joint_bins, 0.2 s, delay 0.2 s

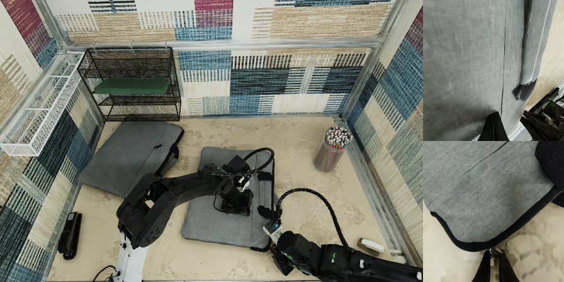R joints 62 45 13 -24 14 19, 132 -144 23, 46 35 -81, 61 -79 0, 10. L joints -46 116 81 -36 28 -38, 247 -69 45, -16 -52 -84, -17 -83 54, 0. Camera -124 40 876, 64 1 -77, -1 -100 -3

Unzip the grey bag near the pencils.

102 143 132 136 104 99 0 128 128 128 128 128 128 0
